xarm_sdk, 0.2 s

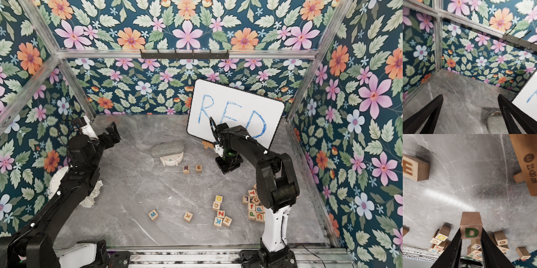R 339 -177 78, -3 0 -100, 44 -90 -1, 29. L 410 323 282, 98 11 -15, 15 -95 29, 93. Camera -117 -56 895, 63 -1 -78, -1 -100 0
right.set_servo_cartesian([339.3, -176.8, 77.7, -179.5, 1.6, 25.8])
right.set_gripper_position(265)
left.set_servo_cartesian([409.9, 322.9, 281.8, 116.9, -71.0, 70.5])
left.set_gripper_position(850)

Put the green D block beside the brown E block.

right.set_servo_cartesian([354.8, -138.9, 77.7, -180.0, 1.3, 11.4])
right.set_gripper_position(0)
left.set_servo_cartesian([409.9, 323.0, 282.0, 116.8, -71.0, 70.7])
